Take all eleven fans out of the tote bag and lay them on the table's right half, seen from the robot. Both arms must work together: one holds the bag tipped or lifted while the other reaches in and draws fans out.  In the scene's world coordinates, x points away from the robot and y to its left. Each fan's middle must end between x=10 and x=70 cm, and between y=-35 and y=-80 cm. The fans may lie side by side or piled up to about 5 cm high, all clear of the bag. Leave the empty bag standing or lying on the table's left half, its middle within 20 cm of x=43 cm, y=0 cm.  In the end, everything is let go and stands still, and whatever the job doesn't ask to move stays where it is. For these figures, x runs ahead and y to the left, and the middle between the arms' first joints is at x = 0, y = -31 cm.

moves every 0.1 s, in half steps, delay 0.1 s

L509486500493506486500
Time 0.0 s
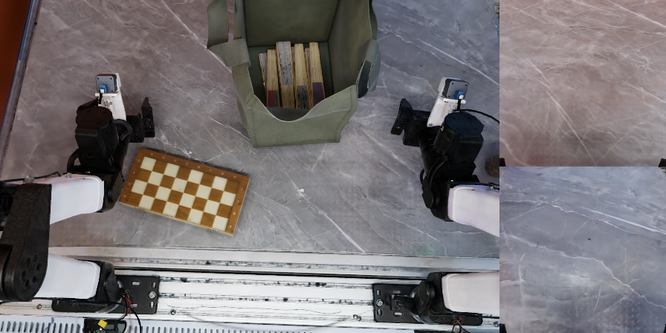C572 R593685345514543589599498486095 L435688349494544590600509503094

L520474500489512473500
L528456502483516461495
L533444505484518455495
L538454500479522450495
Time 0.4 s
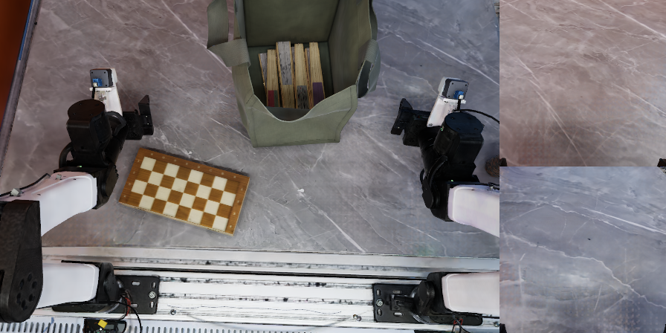C572 R593685345514543589599498486095 L437682350504548588600495498090

L540468490473524450500
L544472487471524449500
L546464486472524447500
L545454488475524446495
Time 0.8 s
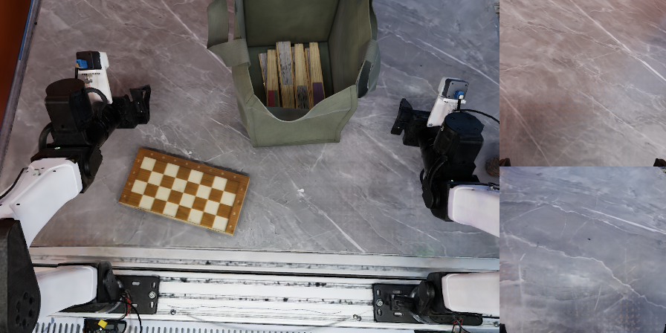C572 R593685345514543589599498486095 L443676350527555579594468490087

L544450487476524447495
L544448487476524447494
L545450488476524447500
L545452488474526448500
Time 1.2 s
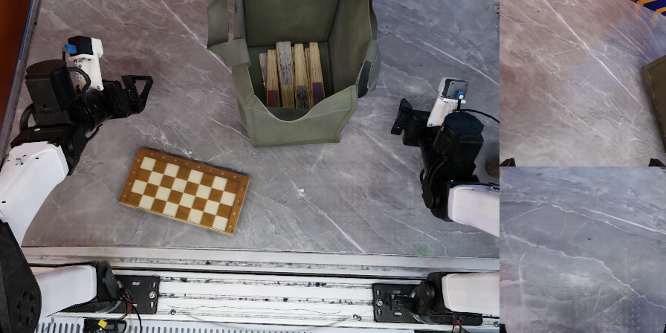C572 R593685345514543589599498486095 L447669350545553572584448486081

L544456487474526448500
L542454487474526448495
L542452487475524446495
L541448488475524446495
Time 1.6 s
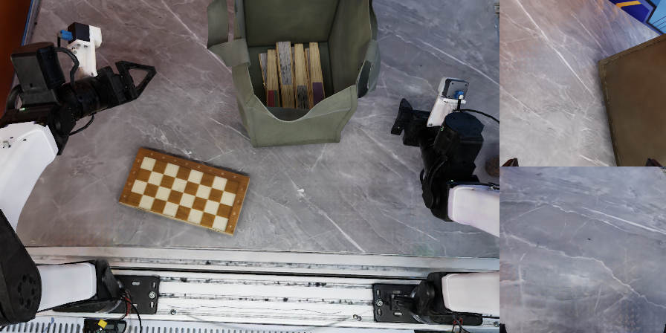C572 R593685345514543589599498486095 L453663350563548561568428485076

L541444488475524446500
L538442489475524446500
L536440488476524447500
L534440489477524445495
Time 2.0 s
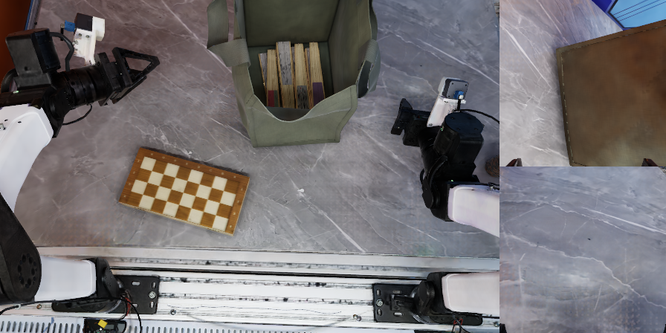C572 R593685345514543589599498486095 L458657350579537549548413488074

L534438489477524445495
L532434493479524446494
L532428497481526447500
L532426497483526448500
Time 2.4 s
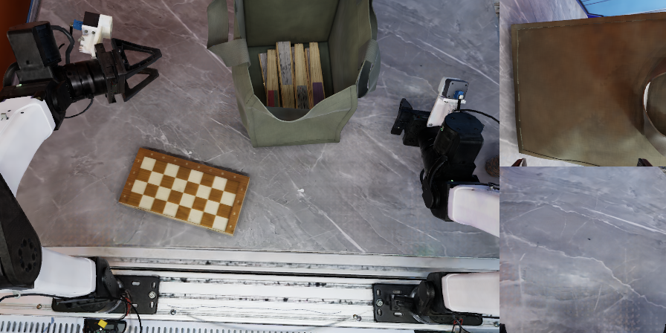C572 R593685345514543589599498486095 L462651349590521539523403498067

L533428496483528448500
L525448490489522462500
L519460487495518478500
L510464487503512488500
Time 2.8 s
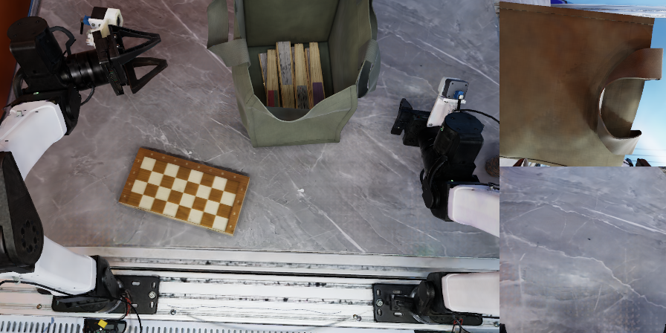C572 R593685345514543589599498486095 L465645350595504531502400506067

L507472490506508496500
L506484492504506497500
L505494494
L505496494
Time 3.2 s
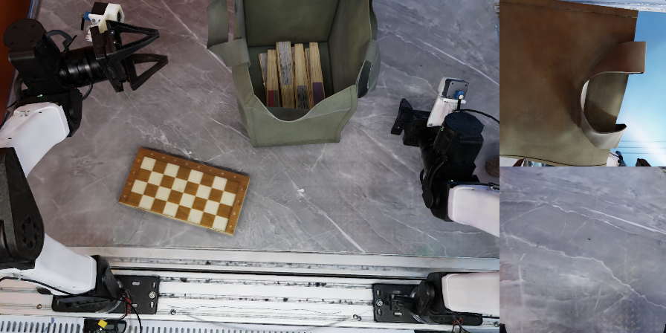C572 R593685345514543589599498486095 L466641350596501529500400504067

L504500495
L504504497
L500504500
L499506502
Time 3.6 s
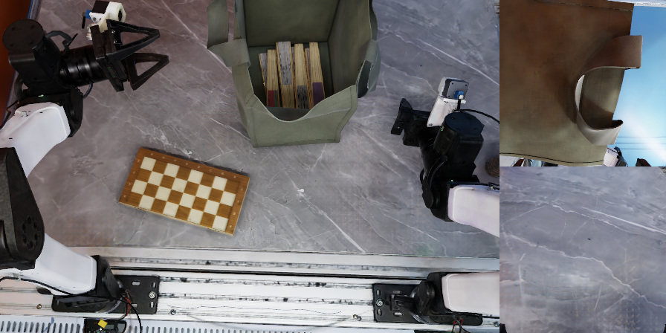C572 R593685345514543589599498486095 L466641349596501528500400503067

L499504502
L499504502
hold
hold
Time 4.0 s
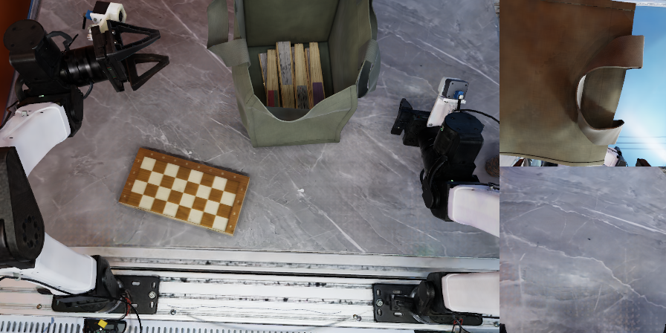C572 R593685345514543589599498486095 L466641349596501528500400503067

L528502507500508500500
L558502512500518500500
L576498516502524501500
L584486520504522500500
L576478518506518501500
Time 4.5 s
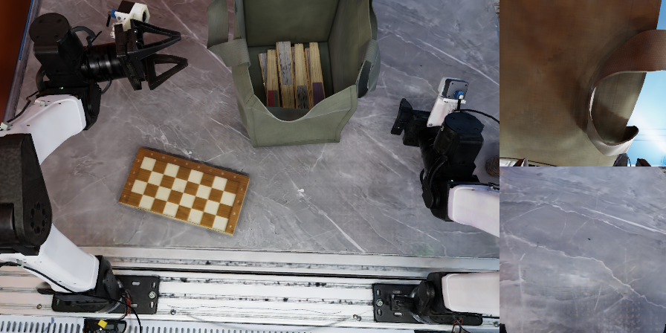C572 R593685345514543589599498486095 L479643350599501515500400505067

L552482516504510500500
L544486514503506499500
L537490515
L538488518502500501500
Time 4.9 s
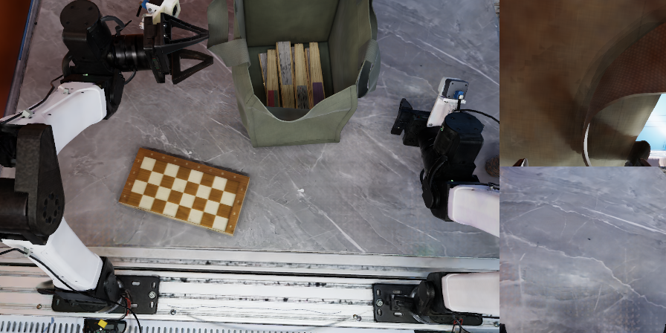C572 R593685345514543589599498486095 L487643350600501508501400505067

L527484517
L524482516
L519488516
L518490517503498499500
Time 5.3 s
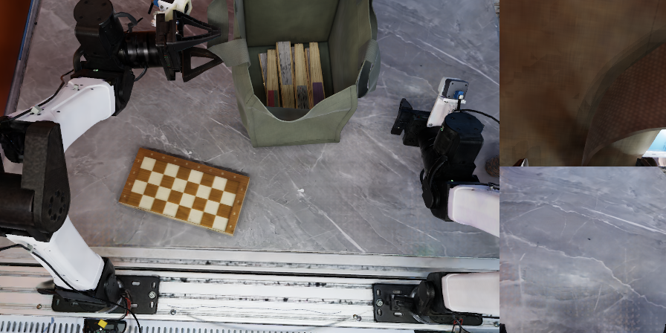C572 R593685345514543589599498486095 L491643351600501507501400505067

L519490516
L519488516
L517484515
L518480513507498499500
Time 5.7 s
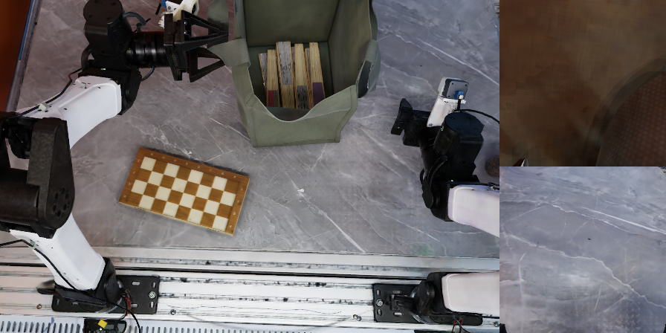C572 R593685345514543589599498486095 L494644351600502506501400506067

L513480515507498499500
L509484513505496498500
L508484511505496498500
L508484511504496500500
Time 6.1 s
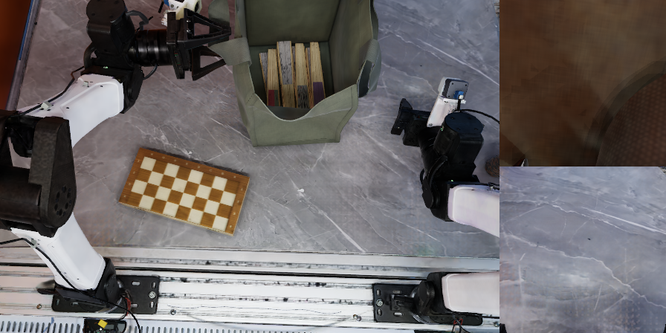C572 R593685345514543589599498486095 L494644352600501506501400506067

L508484511505498498460
L508484511507498499460
L507486508507498499460
L503498504500498500472
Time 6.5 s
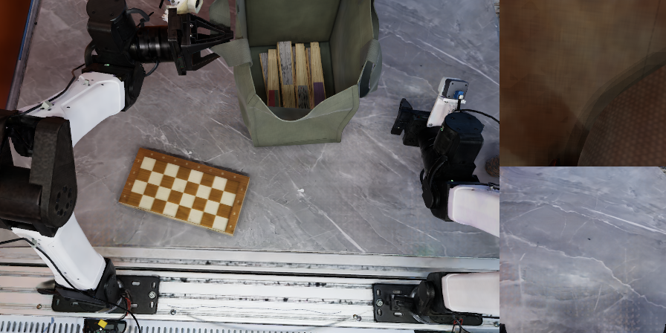C572 R593685345514543589599498486095 L496641353600501506500400502019

L498502504497498501481
L498504504497498501482
L498504504497498501482
L498504504497498501482
L498504504
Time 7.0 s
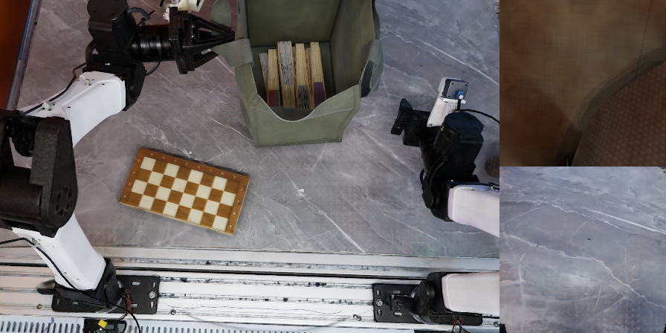C572 R593685345514543589599498486095 L496641353600501507500400502018

L498504504
L499504502
L497504501
L497504501
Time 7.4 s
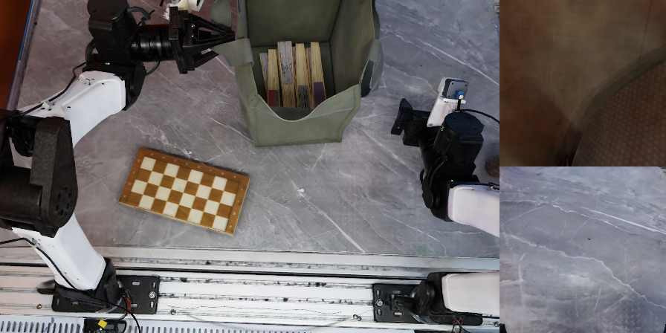C572 R593685345514543589599498486095 L496641353600501507501400502018

L497504501
L499504502
L499504502
L499492502
L499482502
L500472500
L498462499
L499452497
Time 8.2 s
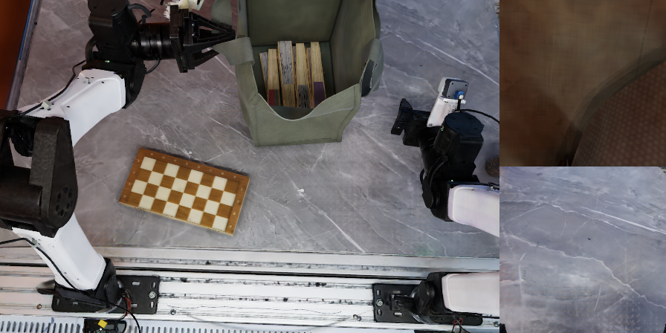C572 R593685345514543589599498486095 L496641353600502506501400502018

L497444496501500498490
L495436496
L495428491
L497432488506502496490
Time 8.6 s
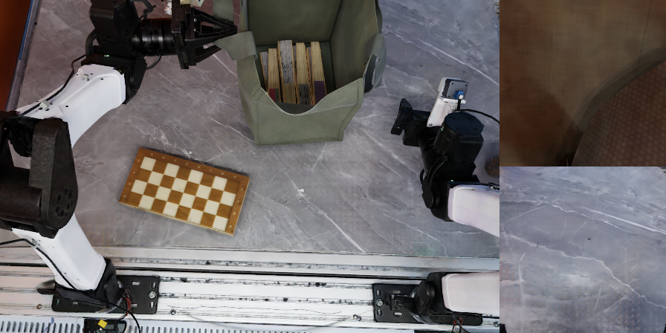C572 R593685345514543589599498486095 L497639355600503507502400505018

L497436483508502497490
L495440482509504495490
L493440481511504496490
L493442481511504496490
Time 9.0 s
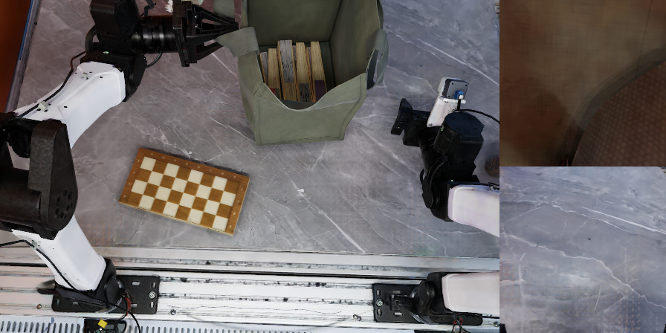C572 R593685345514543589599498486095 L497638355600503508503400507018

L493442481511504496490
L494444484511504496490
L496450485513506495490
L497458488517506497490
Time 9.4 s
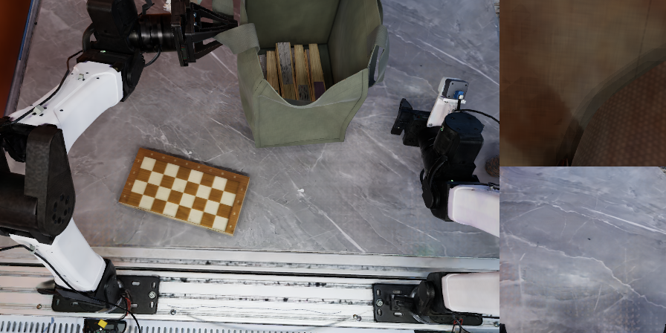C572 R593685345514543589599498486095 L497636354600503509502401511018

L496464489520504496490
L497470492520504496490
L497478496517502497490
L500488500514500498490
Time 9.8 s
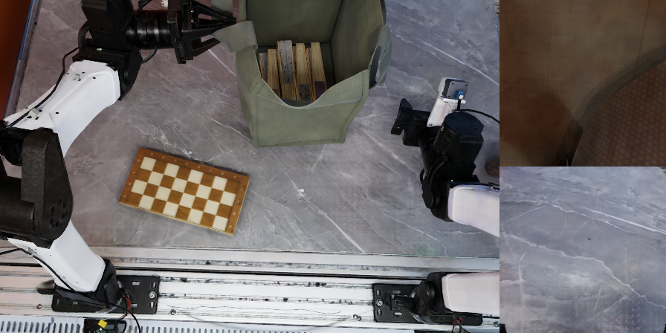C572 R593685345514543589599498486095 L497632353600502506501400507018

L501494503509498500490
hold
hold
L500502504
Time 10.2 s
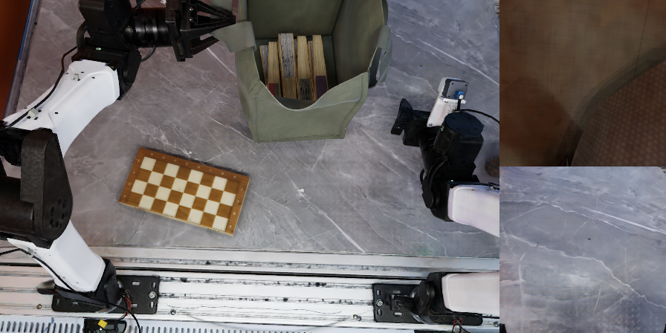C572 R593685345514543589599498486095 L497631353600501506501400503018

hold
hold
hold
hold
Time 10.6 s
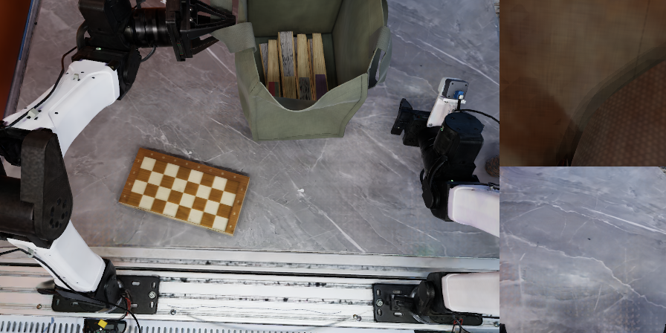C572 R593685345514543589599498486095 L497631353600501506501400502018

R503472495 L497502501
R503442488 L493502501497496501490
R503412484500498500500 L483502499497492501490
R503398484498496499500 L472502498498486499490
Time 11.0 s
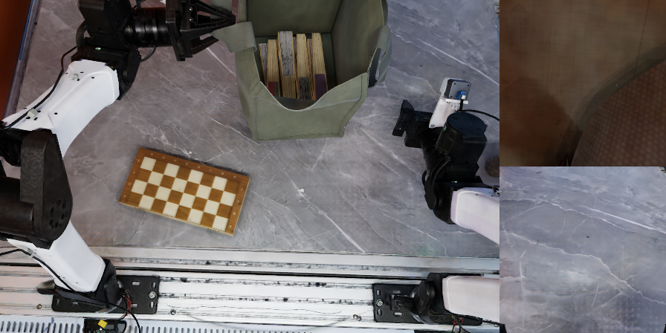C572 R593679343514543589599499485095 L496631353600501507501400502018

R497406483485490499492 L457508497498480499490
R490422473471484500492 L451518497496476500490
R483436465458478500482 L444522498494474499490
R478444458451472501486 L441522499496472500490
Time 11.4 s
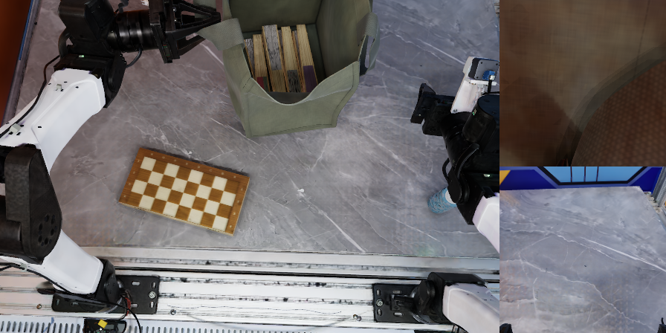C572 R593661342510546588599498489081 L489629352598501518501400502018

R473454454444468502481 L437522497496468500490
R469460448441466503488 L433520497498466499490
R466464446441466503483 L431520496498466499490
R465470444441466503488 L428520497498466499490
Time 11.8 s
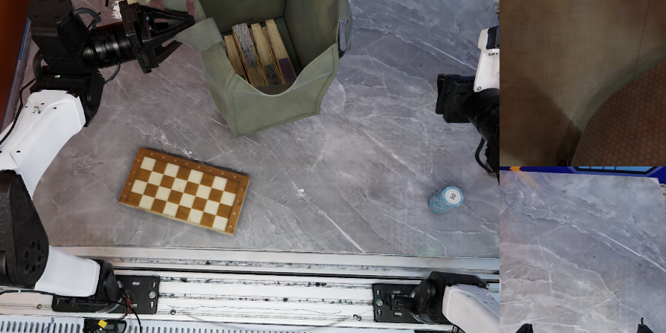C572 R591648339499563578600497503058 L478629351594501535500400503018

R473492450454474505494 L429520500498466499490
R481506456468482503500 L430520498498466499490
R487518463479490503500 L433520497498466499490
R491510478488494503500 L439522498498470499490
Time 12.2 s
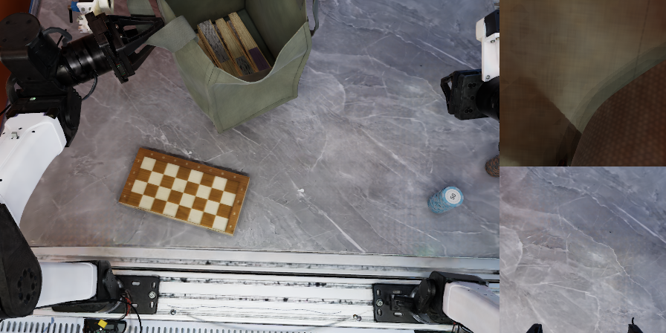C572 R588647334492576565599499513052 L466629350586501551500400502018

R492498489495494502500 L458522500496480500490
R493494497 L466524502496484500490
R496492500 L471526500496486500490
R498490504 L470526497496486498490
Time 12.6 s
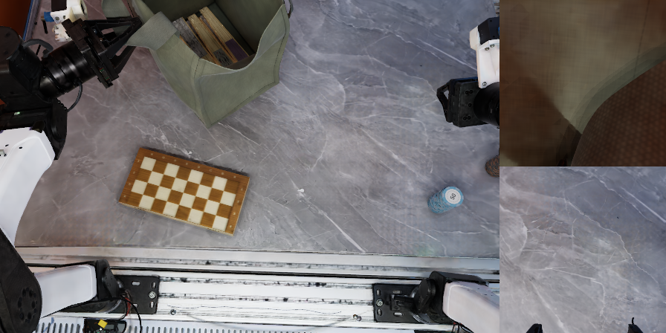C572 R588648332490578562599501515052 L459629350579502561500400503018

R499492502 L478524496496490498490
R501496503 L481522498498492499490
L485520499498492499490
L483520499498492499490
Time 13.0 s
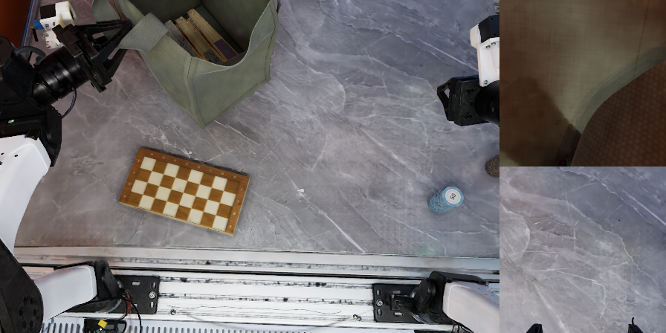C572 R587647333490577562599501515052 L456629350576502565500400503018

L483520499498492499490
L483520499498494499490
L485520499498494499490
L492520498
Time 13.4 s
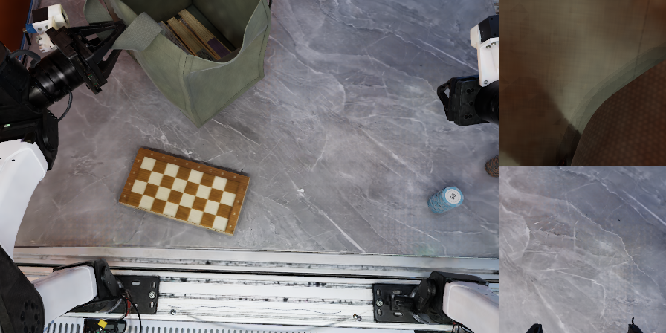C572 R587647333490577562599501515052 L453629350573502568500400504018

L496520498
L499518497
L501518498
L501518498
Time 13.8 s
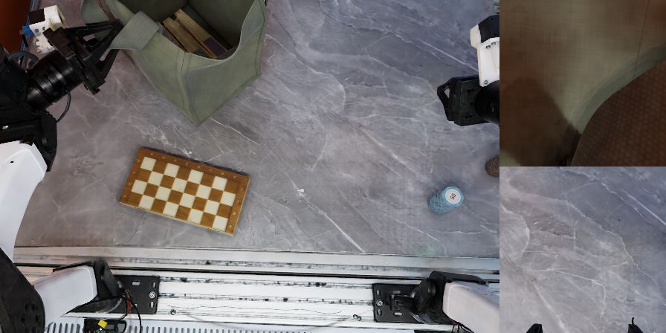C572 R587647333490578562599501515052 L453630350572503569499400504018

L501518498
L501514498
L500504500
hold
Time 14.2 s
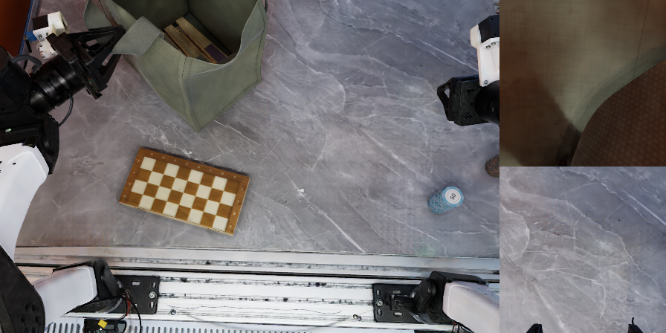C572 R587647333490578562599501515052 L453632349572504569499400507018

L499496502
hold
L501504503
L502508501
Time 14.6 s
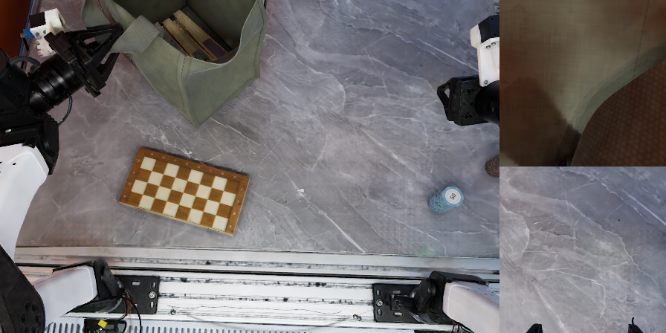C572 R587647333490577562599501515052 L452631349572502570500400502018

L502508501
L501508503
L501508503
L499506502
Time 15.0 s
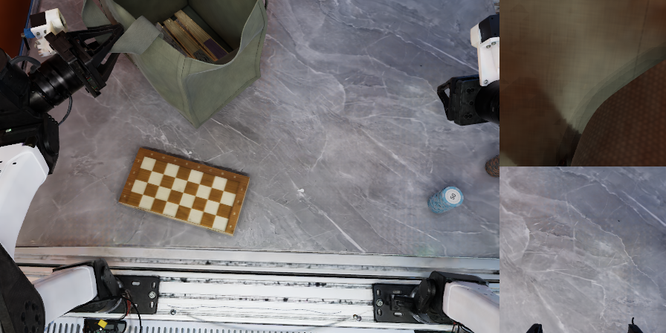C572 R587647333490577563599501515052 L452631349572502569500400503018

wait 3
L500520500
L500536500
L500552500
L499556502
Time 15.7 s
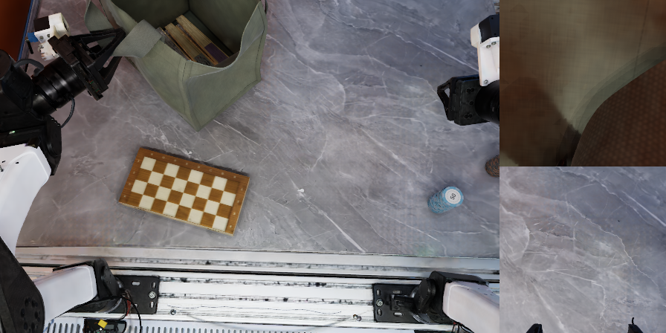C572 R587647333490577563599501515052 L453637349572503569499400506018

L520522481514500509490
L538502461521498517490
L535496463516498517490
R473486505496496498500 L538492461519498520490
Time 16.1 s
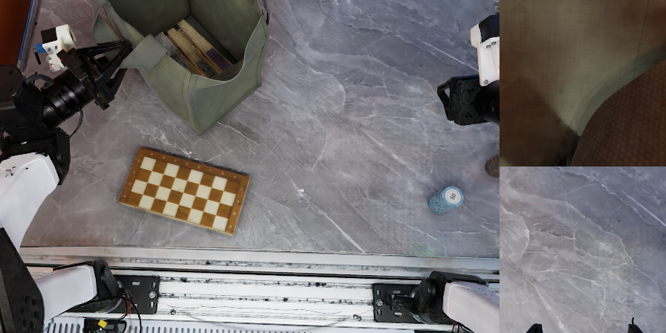C572 R587647333490577563599501515052 L456638345572501569503400498018

R448472511492492498500 L537492464518498522490
R430462513490490498500 L539494459520496523490
R421466503487488498495 L544496454523496526490
R425476491487490500495 L542498453523494526490
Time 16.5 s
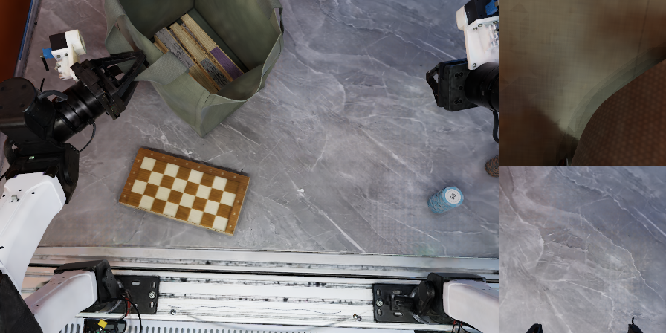C572 R578639337486577562597499523051 L462636339573501568512401489018

R427482486487490500500 L541500455523494526490
R425484476492486503500 L541504455523496526490
R424486469497482505500 L541506455525496527490
R427486463501482507500 L540510457524496529490
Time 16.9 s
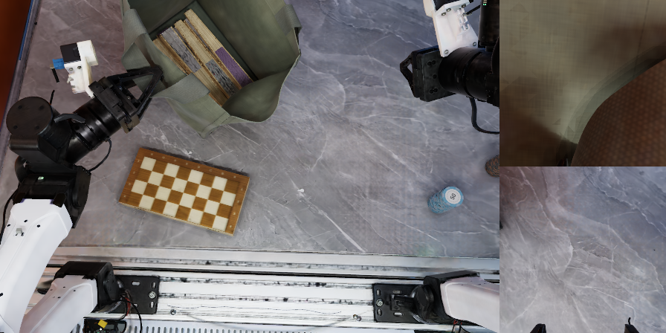C572 R565635337479578560595500532048 L470634331573500568521405478018

R423480457509478509500 L542514453526494530490
R421474452516476512500 L545518451528494531490
R435478456516478512500 L538520458524494529490
R434482458519476516500 L538524458523494531490
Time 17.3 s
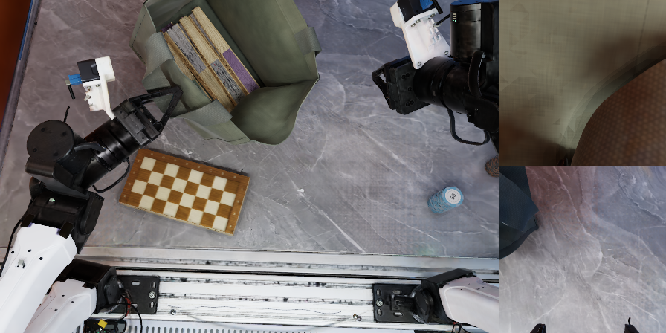C572 R553632331469573561590501544048 L478634323574500568531411466018

R427484459521474517500 L541526455527492533490
R436490463517478515500 L532528464524492529490
R430482465521476517500 L515524483516492523490
R428478466525476518500 L499518502509492518490
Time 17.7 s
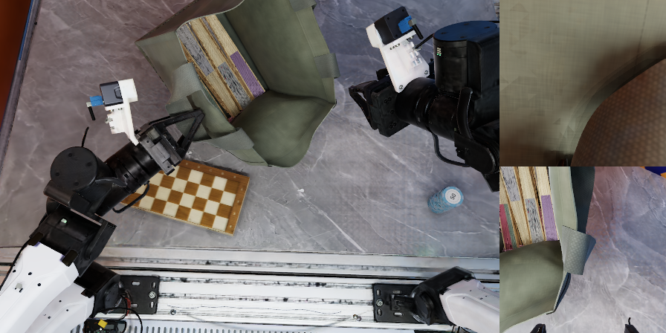C572 R544630325458565563584501554048 L485636315574500567539419457018

R437486470521478517500 L496516505505492513490
R430492476523478517500 L493516506505494513490
R425496486525480518500 L493516506505492513490
R437500488519484516500 L493516506505492513490
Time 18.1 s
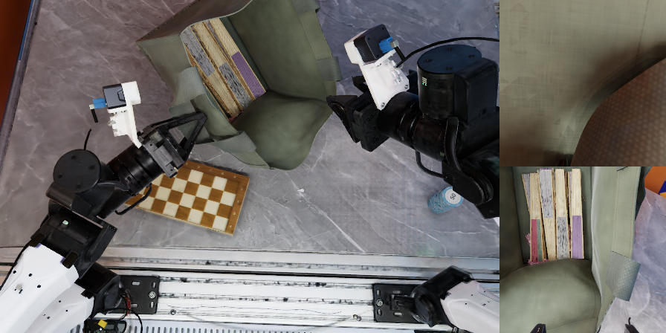C572 R533630321446556563576500565048 L485636315574500567539419457018

R447508504517490515500 L496516505505494513490
R458510518516496514500 L491516509504492511490
R458518518514498513500 L491514509502492510490
R469514514509500509500 L491514509501492507490
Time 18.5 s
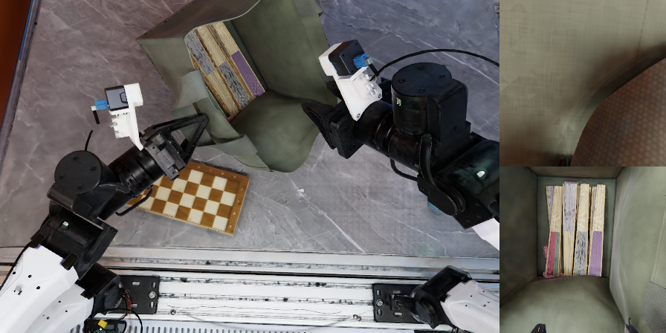C572 R525633322439549563572500569048 L485636315574501567542421454018

R473514514507500508500 L492512507500494504490
R480514515507502508500 L495512506
R481520513506502507500 L496510503
R481524508 L498508504
